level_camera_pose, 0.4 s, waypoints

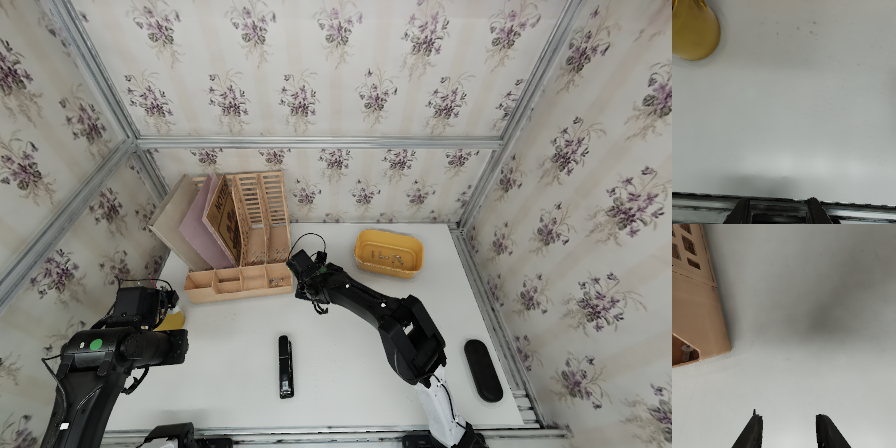R -60 805 456, -14 90 41, 97 20 -11, 28. L -345 672 238, -4 94 33, 100 1 9, 28. Camera 883, 1 73 68, 100 -2 0
R485701364486590541597520489028 L414668309496594533600501509028

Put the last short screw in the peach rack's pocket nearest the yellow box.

R520703352499597525581516444028
